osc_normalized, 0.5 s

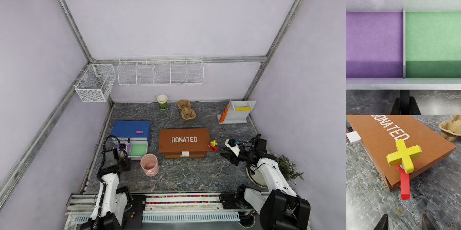R 230 -237 121, 48 71 -52, 83 -56 1, 37. L 210 338 46, 54 0 -84, -1 -100 0, 9. Camera -115 52 888, 63 0 -77, -1 -100 -1

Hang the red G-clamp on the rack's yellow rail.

[-0.001, -0.001, 0.003, 0.003, 0.004, -0.003, 0.22, 0.010, 0.006, 0.006, 0.000, -0.017, 0.006, 0.93]
